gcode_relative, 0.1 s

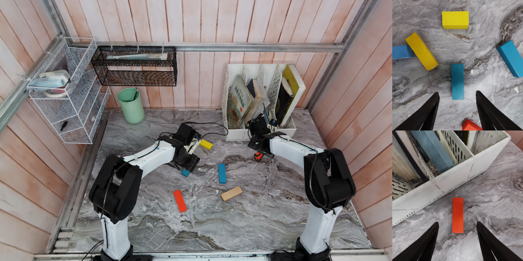R 449 -255 74, 52 -33 -79, -54 -84 0, 64. L 375 83 67, 31 -21 -93, -56 -83 0, 61. Camera -120 60 886, 63 -1 -77, -2 -100 0

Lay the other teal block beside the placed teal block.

T1 G91 G1 X0.0 Y0.0 Z0.0 A0.0 B0.0 C0.0 S63.8
T2 G91 G1 X0.8 Y-0.2 Z-10.4 A0.0 B0.0 C0.0 S62.6
